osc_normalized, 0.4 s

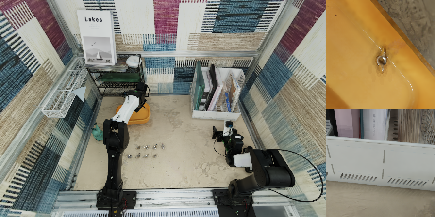R 368 -316 98, 97 -2 -26, -1 -100 4, 89. L 531 234 127, 44 24 -87, 78 -58 24, 20. Camera -104 64 904, 62 -1 -79, -2 -100 0

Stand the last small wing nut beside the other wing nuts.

[0.000, 0.000, 0.000, 0.000, 0.000, 0.000, -1.00, 0.125, 0.033, -0.107, 0.011, -0.010, 0.002, 0.51]
